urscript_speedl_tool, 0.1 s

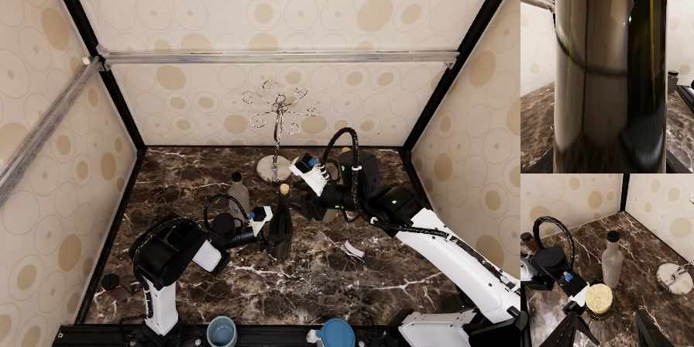R 80 571 403, -76 49 42, 49 2 87, 55. L 69 746 410, 97 0 25, 25 1 -97, 69. Camera 899, 0 77 63, 100 0 0

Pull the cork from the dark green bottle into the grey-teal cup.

speedl(in_tool([0.009, 0.002, 0.000, -0.02, 0.03, 0.01]), a=5) # right
rq_move(105) # right
speedl(in_tool([0.003, 0.004, -0.001, 0.00, 0.00, 0.00]), a=5) # left
rq_move(176) # left
